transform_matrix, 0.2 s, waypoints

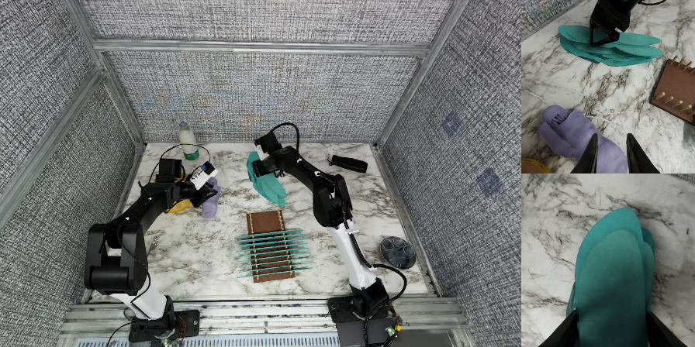R 558 -35 45, 47 25 -84, 39 -92 -6, 64. L 398 162 136, 41 -66 -63, -84 -54 1, 26. Camera -123 50 896, 61 -7 -79, -8 -100 3
right matrix: 0.792 0.388 0.471 0.558 0.299 -0.919 0.255 -0.035 0.532 -0.061 -0.845 0.045; gripper: 0.064
left matrix: 0.345 -0.843 0.412 0.398 -0.524 -0.537 -0.661 0.162 0.779 0.012 -0.627 0.136; gripper: 0.026

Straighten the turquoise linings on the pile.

right matrix: 0.813 0.325 0.483 0.555 0.265 -0.945 0.190 -0.046 0.518 -0.027 -0.855 0.029; gripper: 0.061
left matrix: 0.346 -0.842 0.414 0.397 -0.518 -0.539 -0.664 0.162 0.782 0.015 -0.623 0.136
